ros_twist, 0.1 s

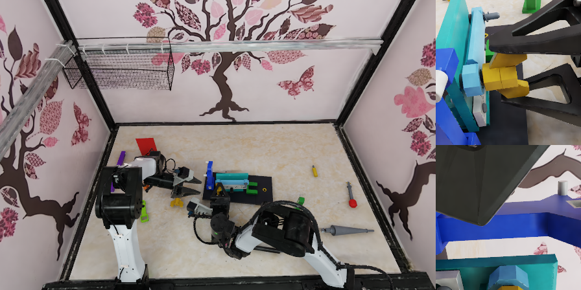R 325 50 87, 100 -2 0, 0 -4 100, 49. L 338 133 87, -7 -94 -34, -99 11 -12, 35. Camera -126 64 894, 64 -1 -77, -3 -100 0

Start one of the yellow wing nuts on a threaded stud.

right_twist: {linear: {x: 0.001, y: 0.000, z: -0.005}, angular: {x: 0.70, y: -0.01, z: 0.01}}
right_gripper: {position: 0.007}
left_twist: {linear: {x: 0.000, y: 0.000, z: 0.000}, angular: {x: 0.00, y: 0.00, z: 0.00}}
left_gripper: {position: 0.035}
